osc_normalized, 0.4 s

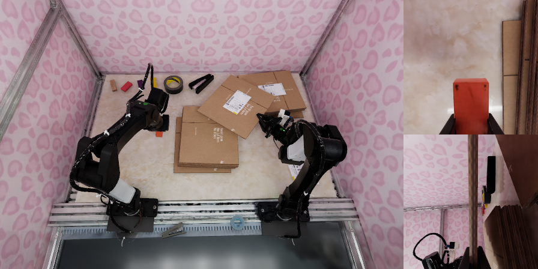R 391 -221 114, 74 67 -5, -7 0 -100, 6. L 325 219 110, 32 1 -95, 0 -100 -1, 29. Camera -158 34 941, 48 0 -88, 3 -100 1

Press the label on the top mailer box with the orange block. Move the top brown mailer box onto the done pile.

[0.249, -0.352, -0.015, -0.019, 0.020, -0.614, 1.00, 0.000, 0.000, 0.000, 0.000, 0.000, 0.000, 0.74]
